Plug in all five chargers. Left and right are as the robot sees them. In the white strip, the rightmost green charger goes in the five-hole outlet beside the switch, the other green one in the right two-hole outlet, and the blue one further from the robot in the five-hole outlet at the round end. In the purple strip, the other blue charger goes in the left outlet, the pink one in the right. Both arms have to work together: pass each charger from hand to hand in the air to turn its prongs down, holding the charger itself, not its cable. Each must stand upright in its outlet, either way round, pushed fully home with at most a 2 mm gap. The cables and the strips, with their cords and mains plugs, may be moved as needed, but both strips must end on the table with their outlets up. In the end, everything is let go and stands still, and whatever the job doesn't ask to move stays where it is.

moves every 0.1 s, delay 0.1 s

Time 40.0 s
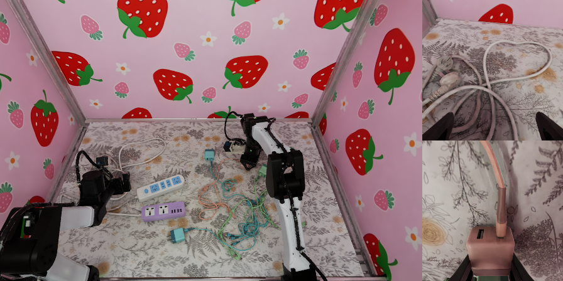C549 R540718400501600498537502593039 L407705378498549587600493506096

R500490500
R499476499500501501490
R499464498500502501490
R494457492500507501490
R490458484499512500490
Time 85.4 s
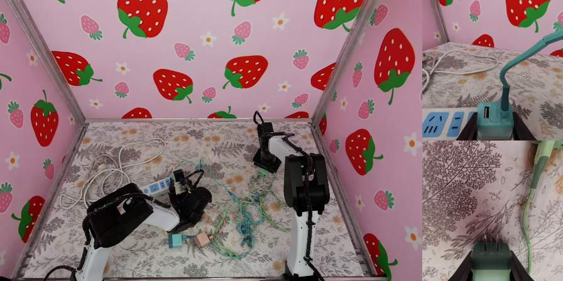C549 R558718395512597521584501446039 L466705375462518591592500538039

L499500500500502500490
L500500501500505500490
L500500501500512499490
L501500501500518500490
L502500501500522501490
L505500502500524501490
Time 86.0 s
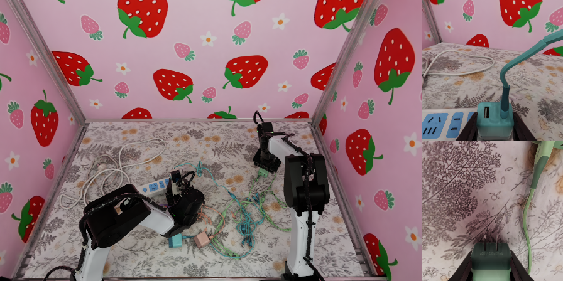C549 R558718395512597521584501446039 L465705375472518594596499529039

L507500502500521501490
L508500502500518501490
L508500501500512501490
L507500500500509500490
L507500499499506500490
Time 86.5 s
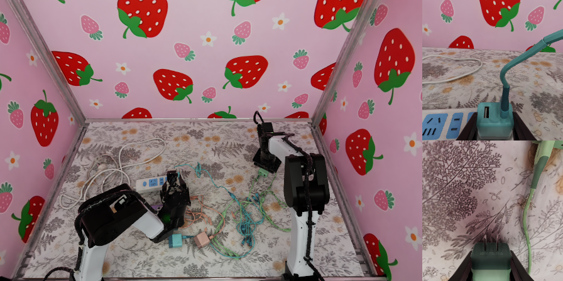C549 R558718395512597521584501446039 L464705375489518598599499511039

L506500499499505500490
L506500499499504500490
L506500499500504500490
L506500498500504500490
L505500498500503500490
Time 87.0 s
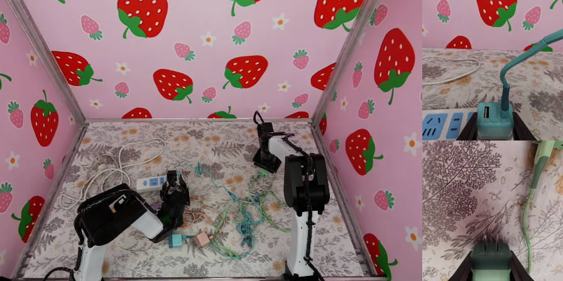C549 R558718395512597521584501446039 L465705376492518598600500509039

L504500499
L503500499
L502500499
L502500499
hold
hold
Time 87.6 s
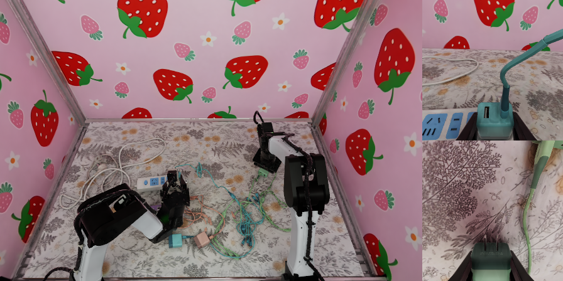C549 R558718395512597521584501446039 L466705376493518598600500507039

hold
R499495498 L500500500500500500527
R499489497 L500500500500500500527
R495476495500500501490 L500499496500500500524
R492464493501501503490 L497492493503497498500
R484459494501501509490 L489483486504496497500
R476461494501501514490 L483475480505495496500
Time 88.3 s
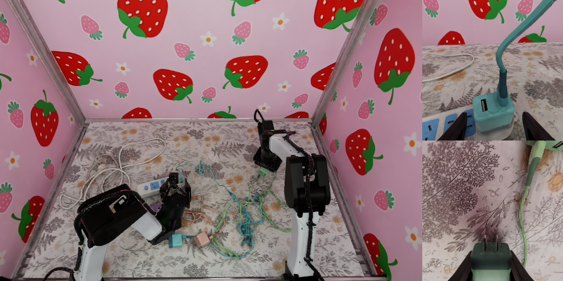C549 R557713394511597520584502446039 L466709373498523597600504502065

R470472495499500519490 L474460482506494495500
R467482493497500522490 L470451488507493494500
R470488493497500520490 L470454494507493494500
R471488494497500520490 L475453498506494496500
R471486496498501520490 L477454502504494497500
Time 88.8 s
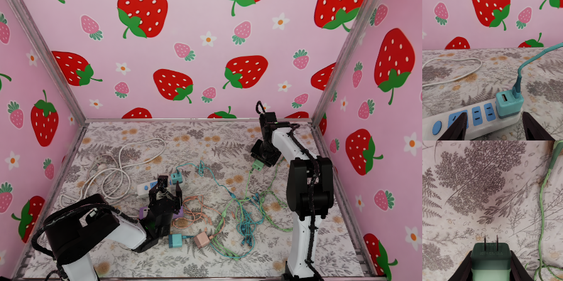C549 R550705394493598521583517447039 L460699366500522598600502500065

R471484498499501521490 L480451502503494498500
R470484499499501522490 L483449503503495499500
R468483498499501523490 L486449505503496501500
R470483499499501522490 L489454507503497501500
R467481499499501524490 L493458508505501503500
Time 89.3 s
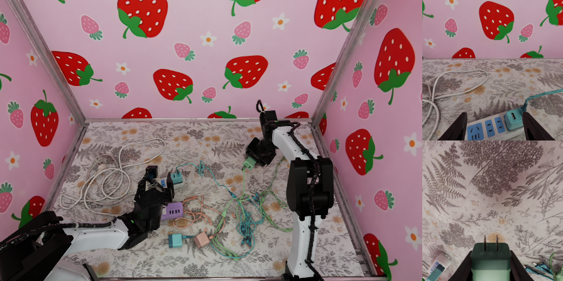C549 R539702393469593518576536446039 L454682365500520598600500500065

R464479500499501527490 L497462509507505505500
R460475500499500530490 L503466510510510507500
R458472501500500531490 L508465512513514507500
R457468500500500532490 L512464512516517507500
R456466499500500533490 L513464511518518506500
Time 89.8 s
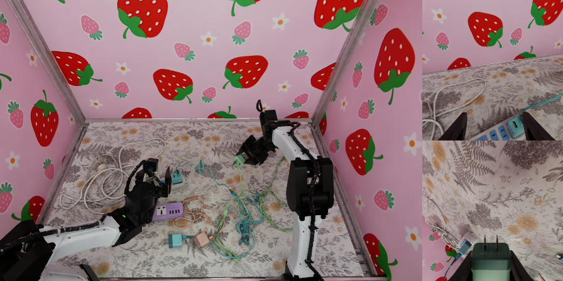C549 R527696393444581516562554444039 L455676368511519597598511487065

R456463497499500534490 L514464510519519506500
R454460496499500534490 L515464510519520506500
R452457496500499534490 L516466510519520507500
R452456496501498534490 L516468509518520507500
R454455497501498534490 L517470509519521507500
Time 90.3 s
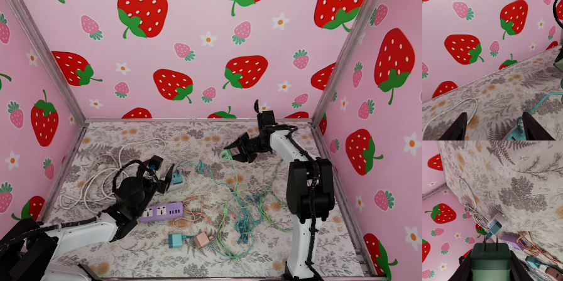C549 R514688393420558516539570440039 L460673371535512593589526463065

R455454498501498535490 L517469510519521507500
R459454498502498533490 L517468511520521506500
R462453498503498531490 L518464511522521505500
R472456499505497525490 L518464510522522505500
R480460500506497519490 L518466510522521506500
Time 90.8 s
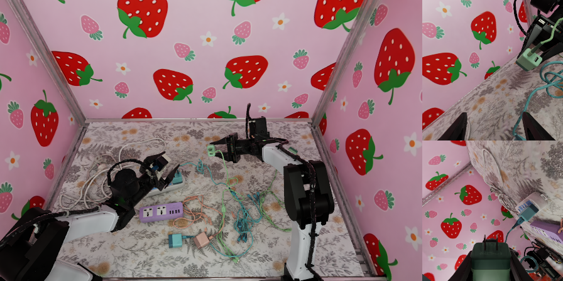C549 R499680392406529516512576436039 L465674374560510580571540442065

R489467499507497513490 L517467509522521506500
R494476497506497508490 L516469509522521506500
R495484494504497505490 L515472509521521507500
R496487493503497504490 L515474510521521507500
R496489493503497503490 L515477510520521508500
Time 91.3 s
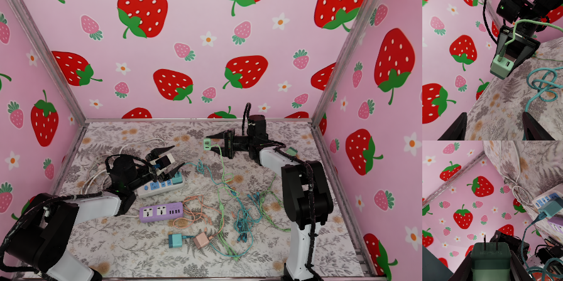C549 R496674393403518517503578438039 L471670377580506560547556432065

R496490493504497503490 L514482510518520509500
R497491494504497502490 L512486509516519510500
R498492496503498502490 L511489509515517509500
R499495498 L508492508512513507500
L506495509510511506500
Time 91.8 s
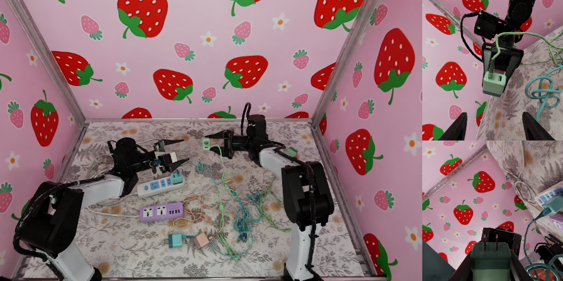C549 R495671392402514515502580440039 L477667379593508536521571432065

L505495509510510506500
R500502500 L505493512510510506500
R500502501 L504493512510508505500
R500502501 L503494511509506505500
L500497510506503503500
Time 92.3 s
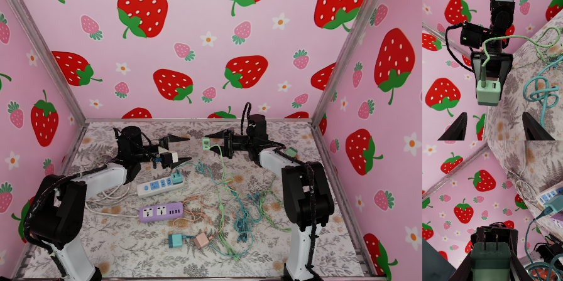C549 R495671391402514515502581441039 L480666380597512521504577436065

L499496510505500502500
L498496511504498501500
L497494512504497500500
L498492513505496500500
L497491513505496499500
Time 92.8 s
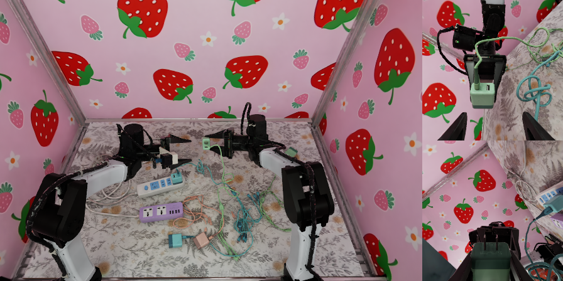C549 R495671391402514515502581441039 L481668379598515516499577437065

L498492512504496499500
L498495510503496500500
L499496507502497500500
L499497504502498500500
L500499502
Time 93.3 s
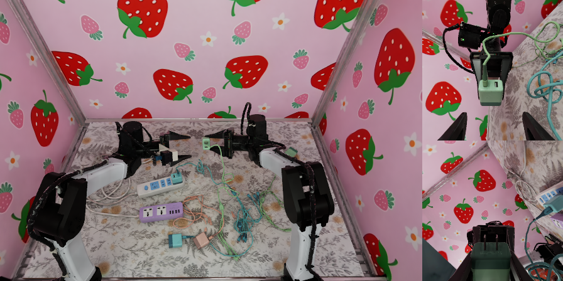C549 R495671391402514515502581441039 L480666382597514519501579439065

hold
hold
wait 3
L508501502
L516502504
L523502506
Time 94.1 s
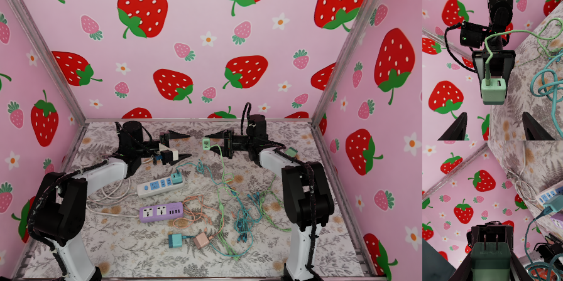C549 R495671391402514515502580441039 L480666383597514521501580440065

L525501504
L524499502
L519499502
L515498503
L513499502
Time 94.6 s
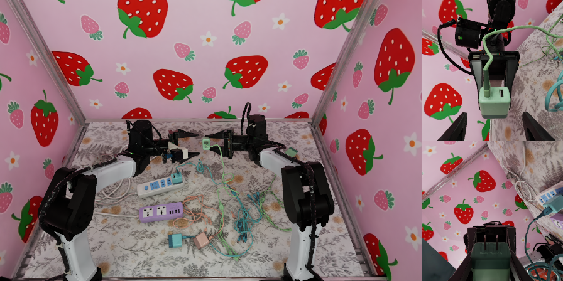C549 R495671391402514515502580440039 L488667385597514520501581441065

L513499501
L513500500
L514500500
L511499499
L508498499
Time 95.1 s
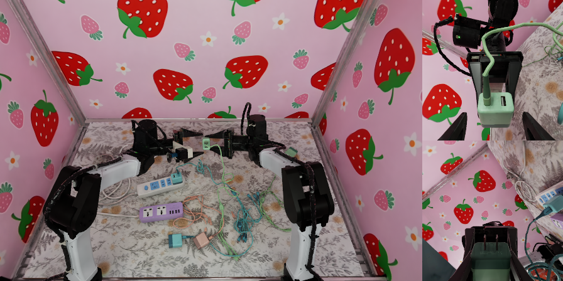C549 R495671391402514515502580440039 L491667386597514521501581441065

L506498498
L505498498
L505498498
L505498497
L505499498
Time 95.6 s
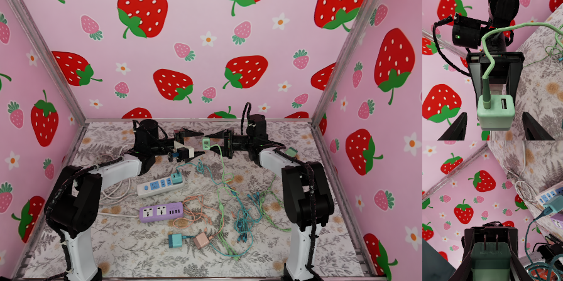C549 R495671392402514515502580441039 L492667387597514521501581441065

L503499498
hold
hold
hold
L500500500500499501460
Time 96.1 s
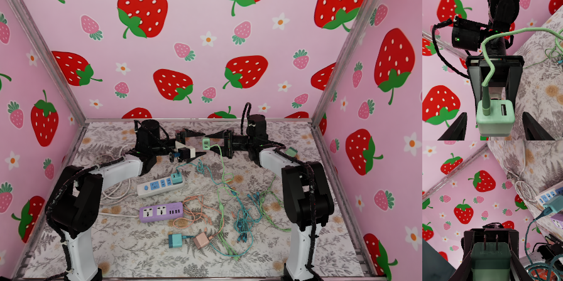C549 R495671392402514515502580440039 L493667386597514520501580440065

L500500500500499501460
L500500500500500500460
L500499500501500500461
L500499500501500500461
L500499500501500500461
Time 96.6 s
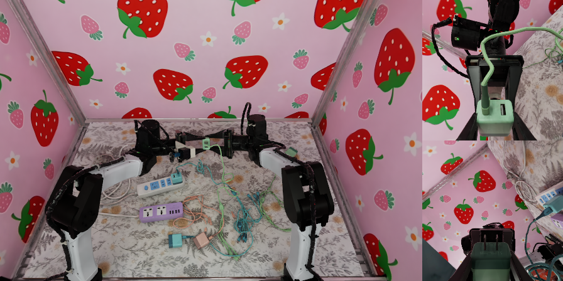C549 R495671392402514515502580440039 L493667386597514521501580440039

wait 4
R500500499500500500517
R500500499500500500517
R500500499500500500516
hold
hold
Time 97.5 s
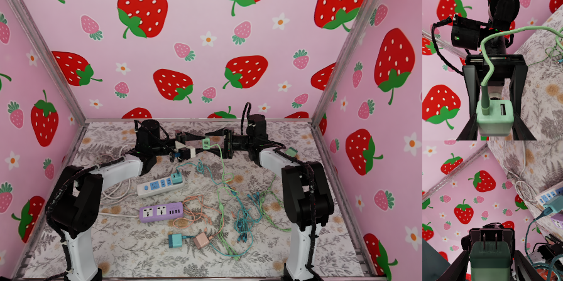C549 R495671392402514515502580440055 L493667386597514521501580440039

hold
R507499498
R514498497
R529498496500500498500 L498499498498500500490
R541497494500500497500 L495500496497499500490
R537495493 L495500496497499499490
R537494495501499493500 L487501490491498498490
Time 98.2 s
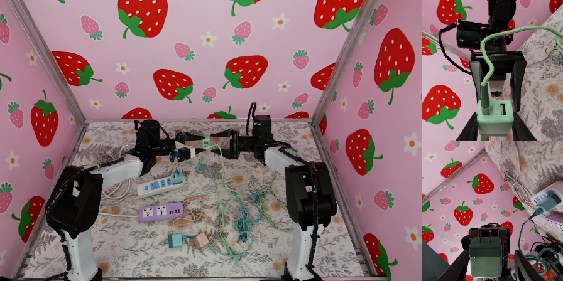C549 R500673392403516516503579439055 L493667386597514521501580440039

R536497497502498488500 L478500484485497497490
R528497495501497489500 L480496484487497497490
R532511497498499485500 L473490482485496495490
R536529498494501480500 L468490480482495494490
R529529499493501483500 L472493481484496495490
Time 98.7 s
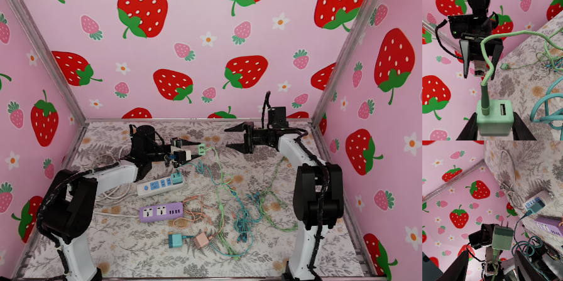C549 R514669395406528519513582445055 L488670381596516522505570428039

R534530499493502480500 L471493480482496495490
R538530499493502478500 L470494477480496494490
R531523499495502482500 L474496479483497495490
R536525500495502480500 L472496478481497494490
R538527500494502478500 L471498476479497494490
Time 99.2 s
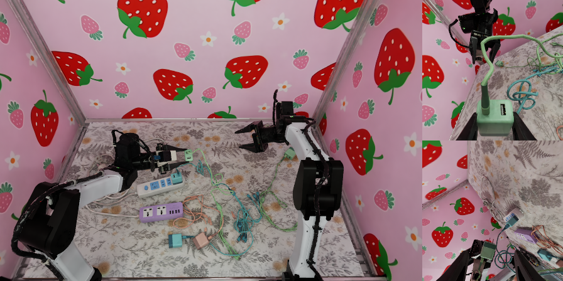C549 R526676398415549521529576443055 L477670375595517526514553416039

R531522501495502482500 L475500478481498495490
R536524502494503480500 L473500477480497495490
R540526501493503478500 L472503475477497495490
R533522502494502482500 L475505477480498496490
R537523501494503481500 L476514478480498495490
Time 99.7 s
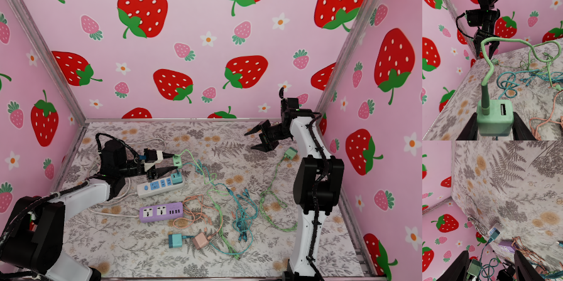C549 R537682403430567524545567441055 L468670368594517528521533408039

R539524500493503479500 L477524477480498495490
R534521500494503482500 L480525479482498496490
R534519500495503482500 L482526482486499496490
R533519498494503483500 L485525484490499496490
R535518501495503482500 L484534483490499496490
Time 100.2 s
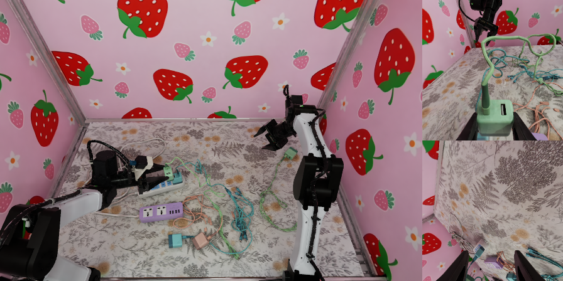C549 R548687406447581525556556439055 L460679362594520529527513404039

R528515499495502486500 L488527487492500496490
R534517499494503483500 L489529488492500496490
R540517501494504479500 L488529488492500496490
R548519504494505474500 L489525488493500496490
R553521504494505472500 L492518490495501497490
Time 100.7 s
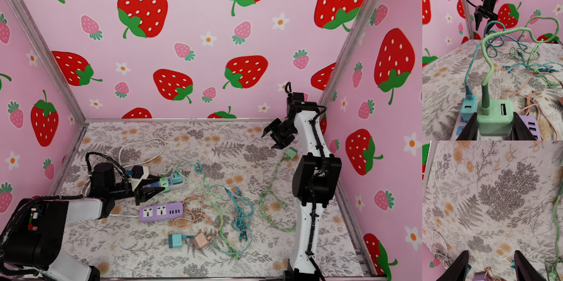C549 R558690409466590526565543437055 L456691359593521529530501405039

R555522502493505471500 L496506493498502497490
R556521501493505471500 L497501494
R554520501493505472500 L497502493
R550518500494505474500 L497502493
R542516498494505478500 L497503493
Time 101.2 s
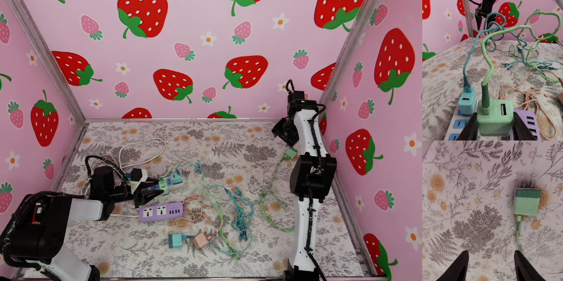C549 R574696415497596526572520434055 L455693358594520529530500405039

R535516497495504483500 L497503493
R529515499496503487500 L498503494
R525515500497503489500 L499502496
R522516499497503491500 L500501498
R520516499497503493500
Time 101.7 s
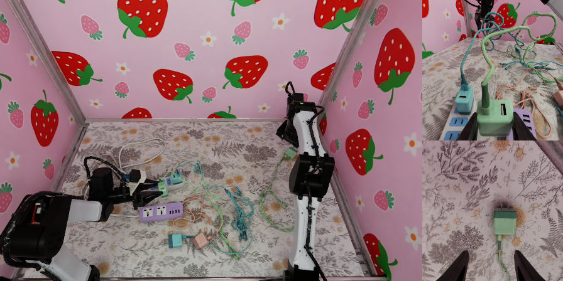C549 R582699416514596524573507432055 L454694357594519528529498404039

R516514497497502495500
R515516496496502496500
R513518496496502497500
R512519496496502497500
R511519495496502497500
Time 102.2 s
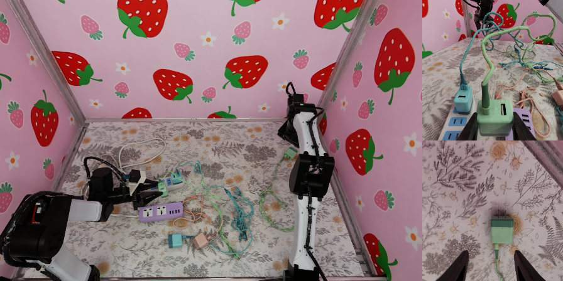C549 R584701417517595525573505432055 L454694356594519527528497404039

R511517495495502497500
R511514494496502498500
R510510495496502498500
R510507494497502498500
R509507494497502498500
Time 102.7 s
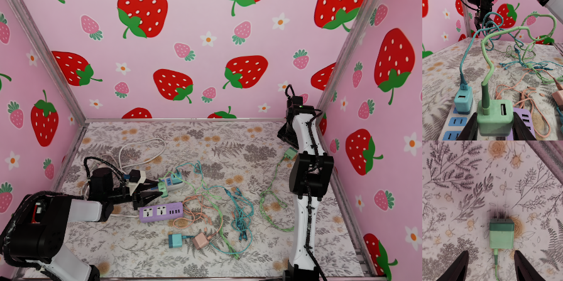C549 R585704417518595524573504431055 L454694356594519527528497404039

R509507494497502498500
R508507494497502498500
R506506495497501499500
R502505497
R500504498
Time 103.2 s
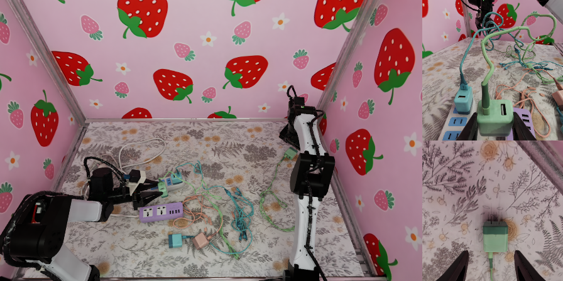C549 R587705417520595523572501430055 L454694356594519527528497404039

R499502498
R499498499
R499496500
R499496500
R499496501
R499496501
R499496502
R499496501
R500497501
